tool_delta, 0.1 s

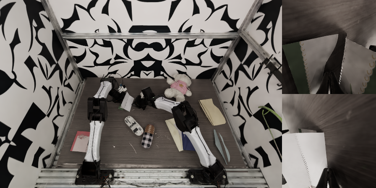R -49 893 605, -71 65 25, 61 76 -23, 0. L -110 890 618, 60 79 -10, 77 -61 -20, 0. Camera 904, 1 78 62, 100 -1 0

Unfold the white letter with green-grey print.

R501480466499500500500 L500507506509499498500
